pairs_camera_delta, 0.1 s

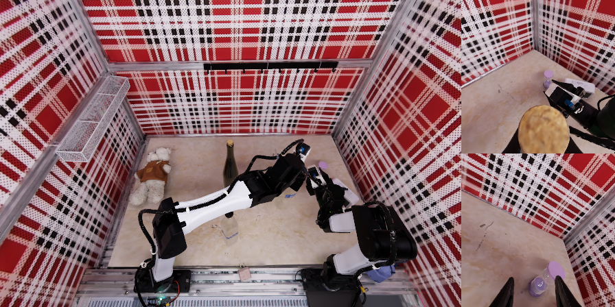R 369 83 900, 2 -68 73, 86 -36 -36, 44. L 234 47 716, 61 -25 75, 74 52 -43, 29. Camera 898, -1 -64 -77

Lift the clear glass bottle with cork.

R: position x=+0 y=+0 z=+0 rotation rx=-0.1 ry=+0.0 rz=+0.1 grip=-1 | L: position x=-9 y=-50 z=-18 rotation rx=+3.6 ry=+3.5 rz=-5.6 grip=-29
